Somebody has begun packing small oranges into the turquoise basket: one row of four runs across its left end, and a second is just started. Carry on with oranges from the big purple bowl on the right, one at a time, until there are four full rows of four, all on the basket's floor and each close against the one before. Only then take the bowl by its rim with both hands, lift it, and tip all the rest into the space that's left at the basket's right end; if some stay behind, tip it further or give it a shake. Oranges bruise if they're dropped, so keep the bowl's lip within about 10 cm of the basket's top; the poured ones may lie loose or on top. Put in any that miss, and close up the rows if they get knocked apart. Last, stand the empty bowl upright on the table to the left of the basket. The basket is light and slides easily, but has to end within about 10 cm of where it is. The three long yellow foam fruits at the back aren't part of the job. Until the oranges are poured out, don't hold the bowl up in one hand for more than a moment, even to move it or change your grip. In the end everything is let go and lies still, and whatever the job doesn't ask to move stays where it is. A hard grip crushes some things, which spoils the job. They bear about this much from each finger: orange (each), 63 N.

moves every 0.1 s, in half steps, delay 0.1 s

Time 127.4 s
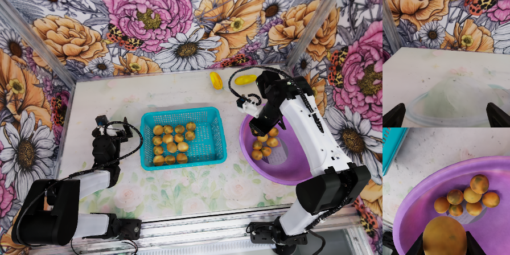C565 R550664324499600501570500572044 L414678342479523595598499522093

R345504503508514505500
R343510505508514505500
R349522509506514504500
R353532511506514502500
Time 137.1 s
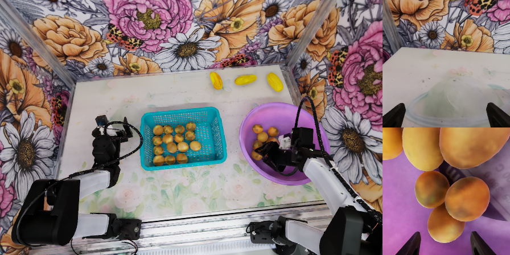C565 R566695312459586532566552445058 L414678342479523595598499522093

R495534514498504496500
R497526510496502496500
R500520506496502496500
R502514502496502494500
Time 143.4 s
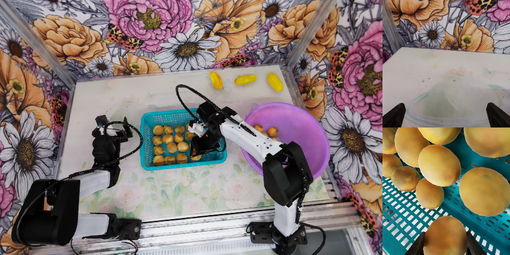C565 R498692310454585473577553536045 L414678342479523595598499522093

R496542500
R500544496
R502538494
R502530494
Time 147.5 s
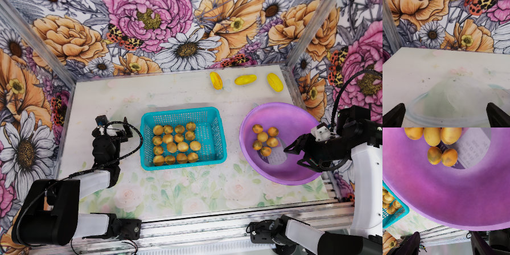C565 R586657297468594515572534440060 L414678342479523595598499522093

R636534448493530483500
R621546457493528485500
R586546470493520487500
R566538481495516490500
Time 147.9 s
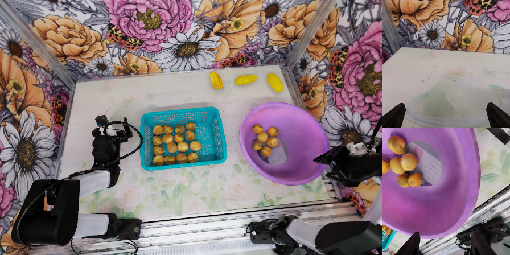C565 R606663290476595518560529426060 L414678342479523595598499522093

R539524489497508490500
R523514494499504492500
R513506493498502494500
R509504493
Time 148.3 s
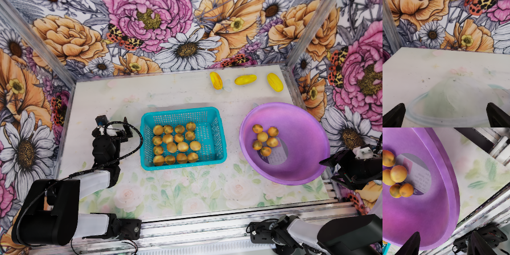C565 R610665290479596519559528424060 L414678342479523595598499522093

R507504490
R505504490
R505504492
R502502494
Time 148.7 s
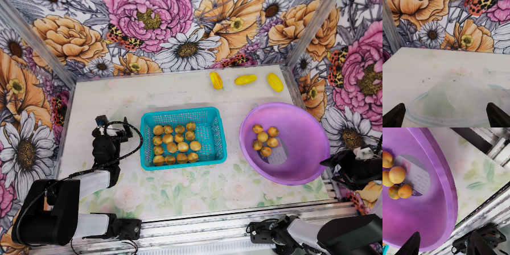C565 R611666289479596518559527424060 L414678342479523595598499522093

R502498496
hold
hold
hold
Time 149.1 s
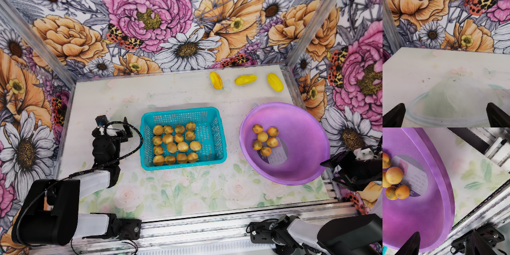C565 R611666289480597517559526424060 L414678342479523595598499522093

R498496500
hold
hold
hold
hold
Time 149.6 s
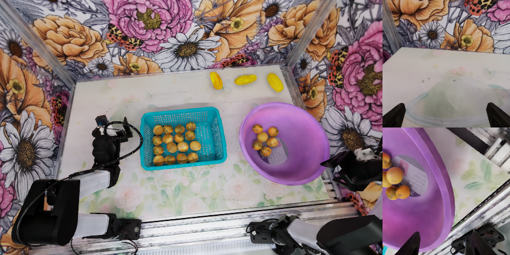C565 R611666289481597518559526424060 L414678342479523595598499522093

hold
L510478501496504498500
L518456499492510495500
L546416501487520491495
L572392503481528487495
L614414500467536484493
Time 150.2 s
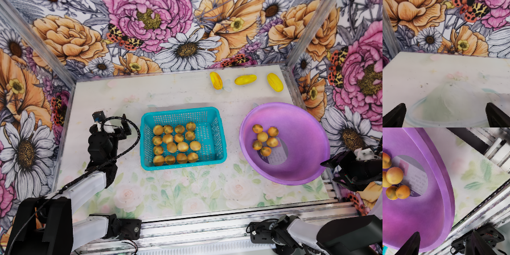C565 R611666289481597518559526424060 L419662344485522597599496516089

L643458490453540483495
L664516484443540482494
L666546478443536484500
L664552480447532486494
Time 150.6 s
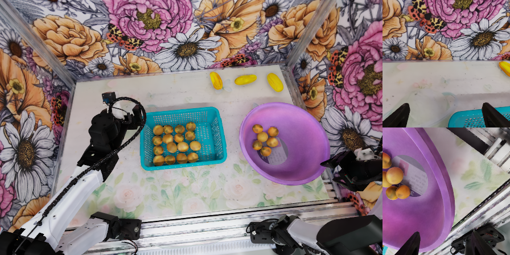C565 R611666289481597518559526424060 L445651345511535593599488493081

L661550486453530487500
L659534490457528487494
L659522490463528485500
L661516492465528483495
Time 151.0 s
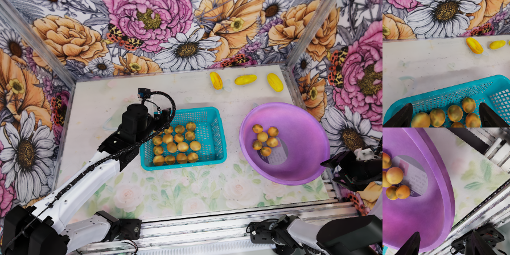C565 R611666289481597518559526424060 L473655344531552580595479478074

L663516490465528483500
L665516490465528485494
L667516488465530485500
L665518486465532485494
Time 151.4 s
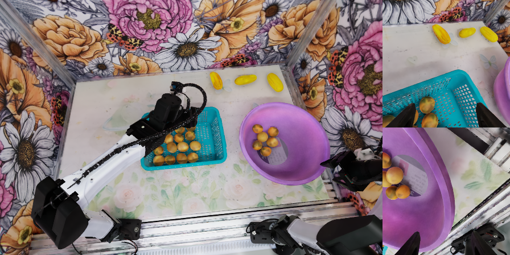C565 R611666289481597517559526424060 L501656344547558566588467466067

L666522484463532485500
L662538484463532487494
L662552480463534487500
L638570476463534489495
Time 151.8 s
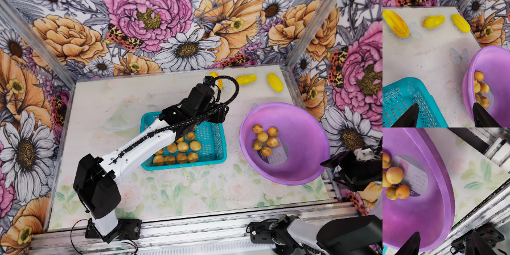C565 R611666289481597517559526424060 L529658345563561549578454457060

L618580477465532491500
L580568478472524494500
L556550480478518494500
L530526480486512497500
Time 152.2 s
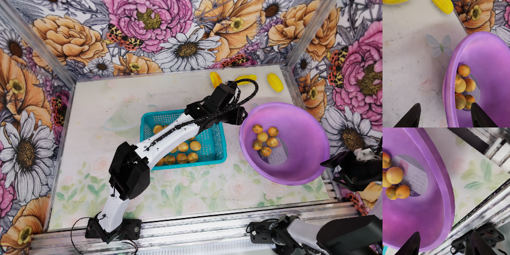C565 R611666289481597517559526424060 L545670344571564531570445455058

L519506485490508497500
L511502489494504500500
L507506488494504500500
L505516488494502502500
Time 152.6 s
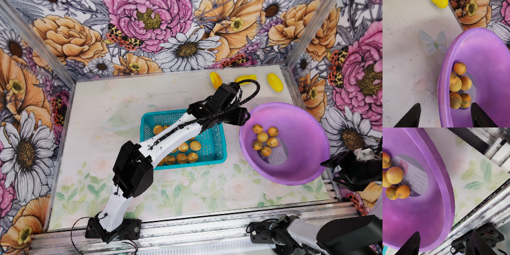C565 R611666289481597517559526424060 L546668344572562530568443454058

L505516488494502502500
L505516490494502504500
L503516492496502504500
L500512496
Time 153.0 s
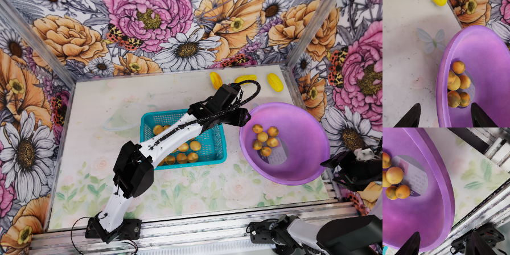C565 R611666289481597517559526424060 L547670342572564527568443454058

hold
L500494502
L500492502
L500494502
L500494502
L500494502
L500494502
L500494502
L500494502
L500494502
R498522502 L511506509
R496542502 L523520516
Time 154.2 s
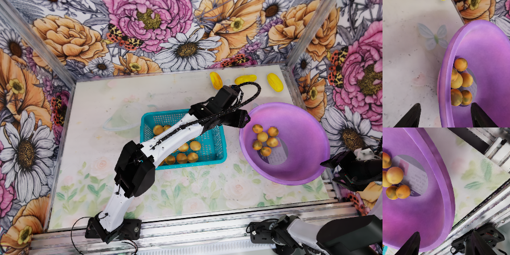C565 R611666289480596518559526424060 L547671342572564527568443455058

R494560504 L533534518
R497564510 L535556517
R499560518504500494500 L537562513
R500556522507500492500 L537554513
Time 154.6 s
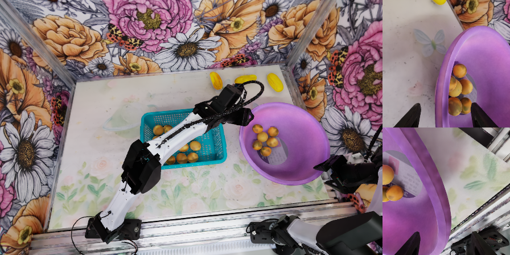C565 R609676288478596515558525423060 L552675345573563527567442453058

R500546522507500492500 L529540510
R505536520507500492500 L520532507
R505522516504500494500 L510528505496496504500
R505516512504500494500 L504526504496496504500
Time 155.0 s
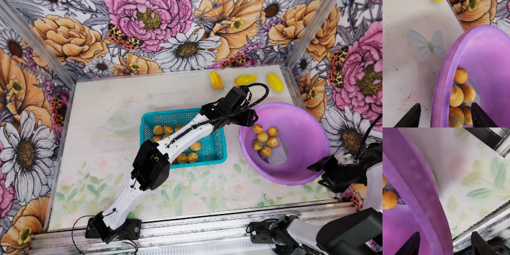C565 R608682290480596517559526423060 L557678347574562527566442452058

R503512508 L500526502496496504500
R500512506 L498526500496496506500
R500508504 L498524500496496506500
R500506504 L500524500496496504500
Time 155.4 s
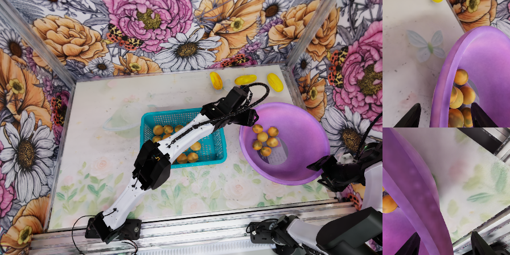C565 R609682290480597517559526423060 L557678347574562527566442453058

R500506504500500500460 L498524500498496504460
R498506502500500500460 L498524500498498504460
R498506502500500500460 L498520500498498504462
R500506498498500498479 L500516496498500502481
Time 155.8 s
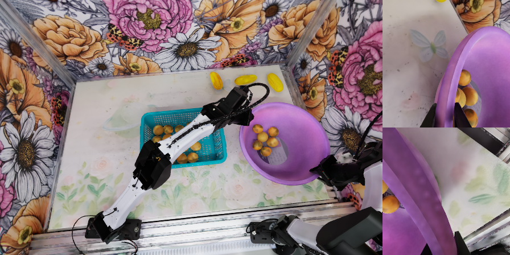C565 R608682291480596519560527425018 L557679348572563528568443454019

R502506496496502500483 L500516496498500502482
R502506496496506500483 L500514496498500502482
R502506496496506500484 L500514496
R502506496496506500490 L500514496
R500506494496506502490 L500514496
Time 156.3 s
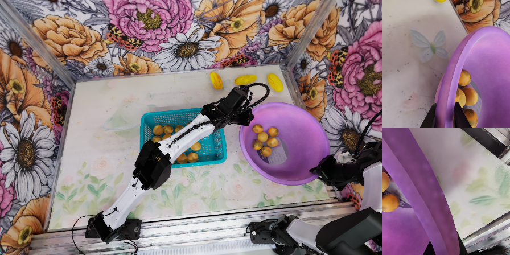C565 R608682291480596519561527426018 L557679348573563528568443454019

R500506496496506502490 L500514496
R500506496496506502490 L500514496
R500506496496506502490 L500514496
R500506496496506502490 L500514496
R500506496496506502490 L500514496
R500506496496506502490 L500514496
R500506496496506502490 L500514496
R500506496496506502490 L500514496
R500506496496506502490 L500514496
R500506496496506502490 L500512496
R500506494496506502490 L500512496
R502490498500504500490 L496492494502498500490
R504476502504500500490 L495470492506494500490
R508454507510496497490 L489440487510492499490
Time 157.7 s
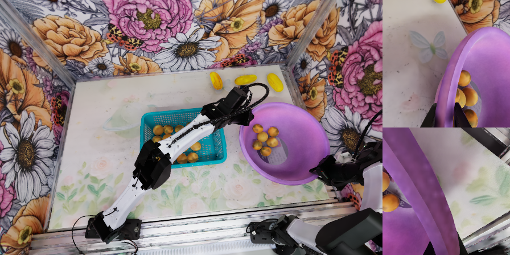C565 R608682291480596519561527426018 L557679348573562529567442453019

R511432515516494495490 L485412485514488497490
R511404519525490492490 L477374480520486495490
R512380527531488490490 L473336480527484494490
R507362539541486489490 L465296485537482491490
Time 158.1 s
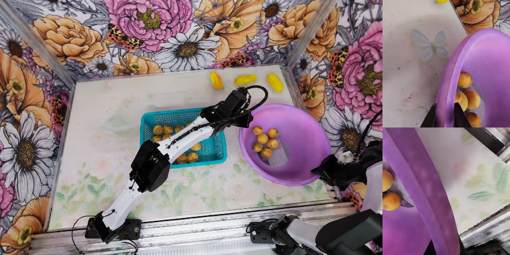C565 R608678289479597515563525426017 L556679345571563531569443455019

R506346559553484484490 L458260495545480485490
R492340580565480483490 L439240506554480480490
R477340593572480481490 L425232513558480476490
R454352609569478487490 L400244521556478480490
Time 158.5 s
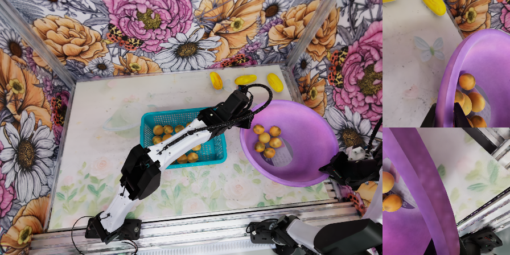C565 R607664290482596520569527432017 L551664343569559542572447455019

R437362620567476493490 L386252528551478484490
R418380628562478497490 L371272535549478486490
R406392630560478498490 L363290534547480485490
R396406629558478498490 L355308532545480485490
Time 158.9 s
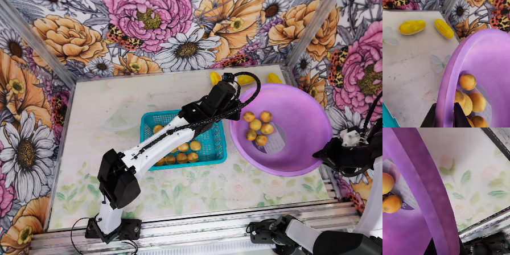C565 R595657302480594527575533442017 L534651348563556554578453458019

R396408631560478498490 L359314532545482485490
R398408635562480499490 L363312532549484484490
R401408641562480499490 L367314534549484482490
R401410647562478499490 L367316534551484482490
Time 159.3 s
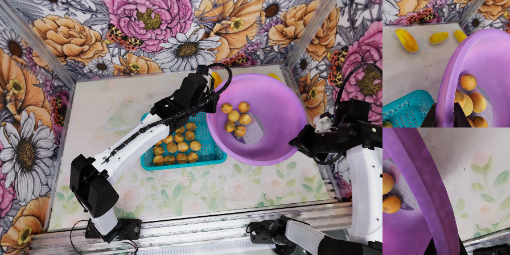C565 R577655312475592530578537449017 L512647353556555562582458462019

R399408653562478499490 L367318534551482482490
R396404655564478499490 L369312535553482482490
R394398655566478501490 L369306533555484484490
R392394657568478501490 L369302531557484484490
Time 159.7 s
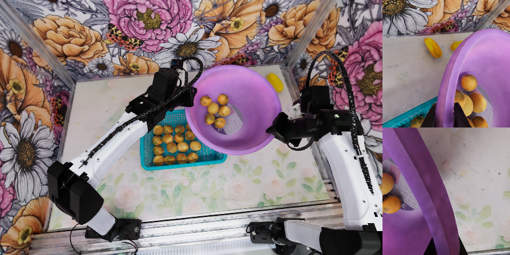C565 R560656324471591530581540457017 L492645359550554568586460468019

R390392656568476503490 L372302529559484484490
R393392653568478503490 L378304523559486484490
R397390647568478503490 L384304520559486484490
R410388636568480503490 L403304513559490486490
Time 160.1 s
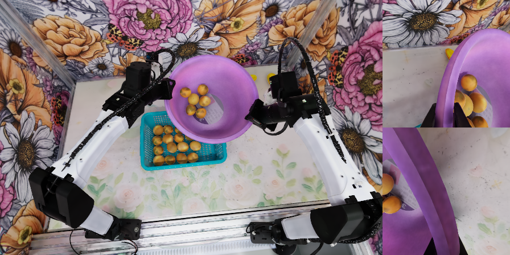C565 R543656336467589532583543466017 L473643365543552574589463474019

R420386629566482505490 L415302508559490486490
R438386614564484505490 L436304501557494486490
R450386605564486505490 L448306496557496486490
R461388591562488504490 L462310493555496486490
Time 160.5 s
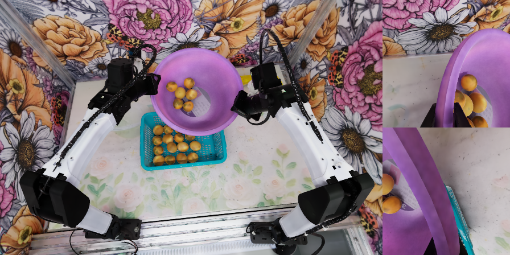C565 R533656344465587534585545471017 L462641369539550578591465477019

R470386586560490504490 L471310490555498486490
R476386582560490504490 L477310486553498486490
R478386579560490504490 L481312485553498486490
R483390575558490504490 L485314483553500486490
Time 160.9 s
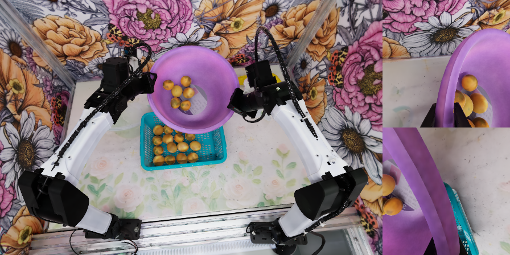C565 R532656345465587535585545473017 L460641370538549579591465478019

R483390573558490504490 L485314483553500488490
R483390573558490504490 L485314483553500488490
R483390573558490504490 L487312483553500488490
R485394571554492506490 L489320481551500488490
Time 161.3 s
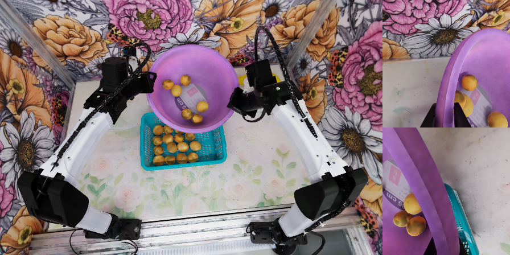C565 R531654347465586538585546475017 L460638370538546580591465477019

R486408561548494505490 L493338483545502489490
R490430549538496507490 L499368486537502491490
R496456534526500506490 L507404490529504492490
R501478518512504505490 L513438493519504493490
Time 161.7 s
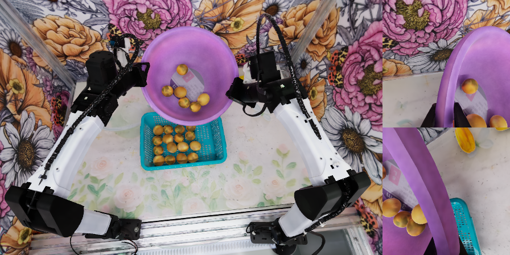C565 R529644354461577551586551489017 L457623369537534587591467474019

R501490508506504502490 L514458495513506493490
R502500504 L514472497508506495490
R502504502 L514478497506506494490
R502506500496504502490 L514484497504504494490
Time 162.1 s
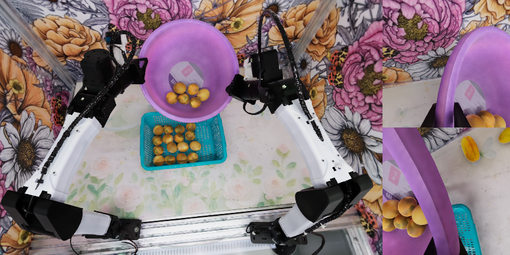C565 R529641355461574554585551492017 L457619369537530588591468473019

R502510498494504502490 L514486495502504494490
R502510496494504502490 L512488495502504494490
R500510496494504502490 L512490495502504496490
R500510496494504502490 L512490495502504496490
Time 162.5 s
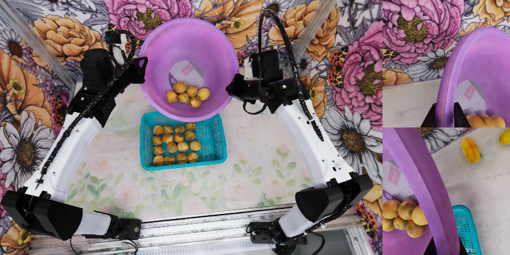C565 R529641355461574555585552492017 L457619369537529588590467472019

R500510496494504502490 L510492495
R502510496494504502490 L510492495
R502510496494504502490 L508496497
R502510496 L506500496
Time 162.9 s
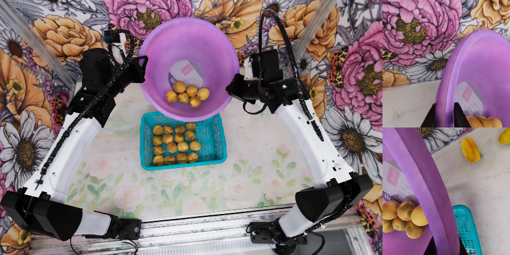C565 R529641355461574555585552491017 L457617369538527588589466472019

R502510496 L506506498
R500510496 L504508498
R500508498 L504508498
R500508498 L504508498
R500508498 L504508498
R500508498 L504508498
R500508498 L504508498
R500508498 L504508498
R500508498 L504508498
R500508498 L502508498
R502508498 L504508498
R500512506508500503490 L504502498508502507490
R497516514516500505490 L504496496517502509490
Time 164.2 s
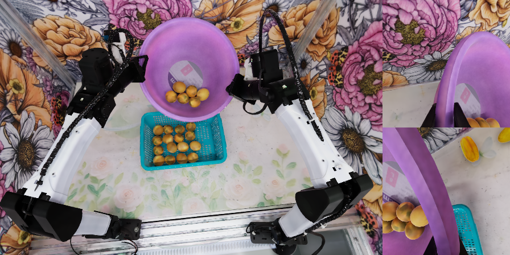C565 R529642355461574554584552490017 L458617368539526588589465471018

R492518525529500508490 L505490492531502512490
R489516537541498509490 L501486490541500515490
R489514547549498510490 L501484490549498518490
R490506555556500508490 L501478492553496520490
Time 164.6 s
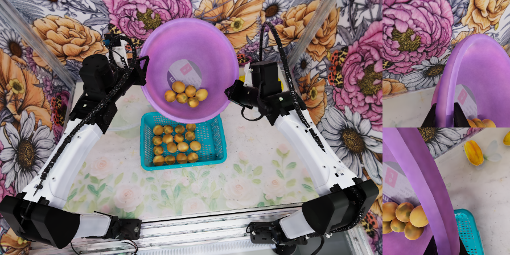C565 R528647356456564563581559496017 L459615366541516590589472465018

R492500556558500506490 L501480486555496520490
R494494550560502506490 L501480480557496520490
R499494538560502506490 L504486466557494520490
R504492528562504504490 L507490456559494520490
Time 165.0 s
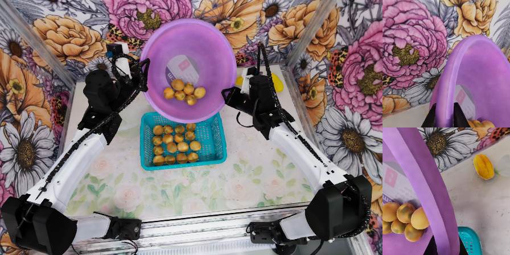C565 R526653361452547574576564509017 L460615363541499591590485460018

R506484527560504504490 L507488454559494520490
R506474527560504504490 L507484454557494518490
R506462527558506502490 L503480458555492518490
R502464524554504502490 L501484458553490518490
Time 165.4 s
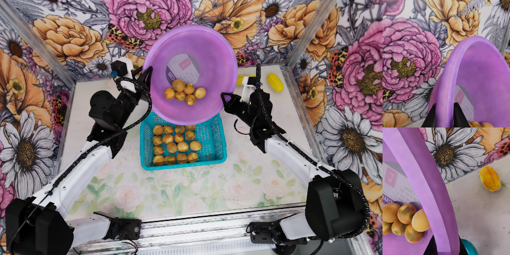C565 R527656361450527582572566522017 L463614356543482588590497456018

R503470518550504502490 L499494460547488517490
R505474514546506499490 L499502462543488519490
R505478510544506499490 L499508462541486519490
R505478508544506499490 L499510462541486519490
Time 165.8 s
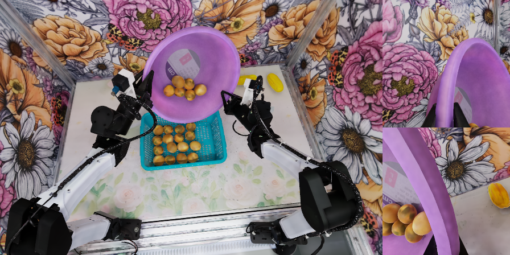C565 R526654362449510586569565533017 L465611349545467583589509455018

R505478508542506499490 L496512466537486517490
R506476506538508499490 L494514468535486517490
R506476504534508496490 L494514473529486514490
R506480502530508496490 L491518479525484514490
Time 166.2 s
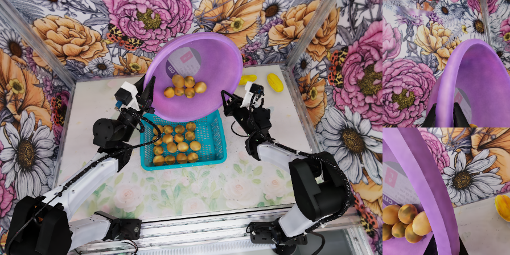C565 R527652362449494586566562543017 L468608343547456576588519457018

R506484502527508494490 L491522483523484514490
R506488502525508494490 L489526487519484511490
R506492500523508494490 L487530489517482511490
R504496500521508493490 L487534491515482511490
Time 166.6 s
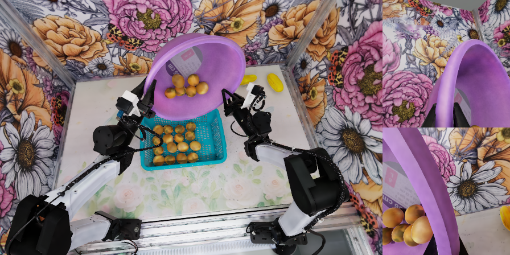C565 R527649362450485585565559548017 L469606338548449571587525458018

R504500500519508493490 L486536493515482511490
R504500500519508493490 L486538495513482511490
R504502500519508493490 L486538497513480511490
R504508502517508493490 L484544499511480511490
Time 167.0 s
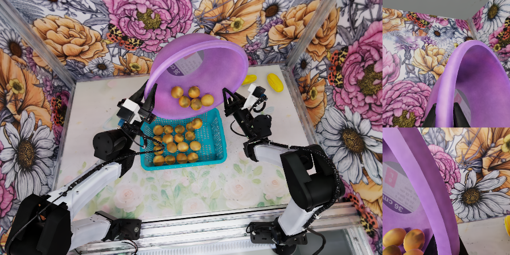C565 R527646361451475584563556554017 L470604334550443565586531460018

R502514502513508493490 L484548505507478511490
R500522504509508491490 L481554509505478508490
R497532508503506490490 L476560520498476506490
R495542512495506488490 L474566532492476503490
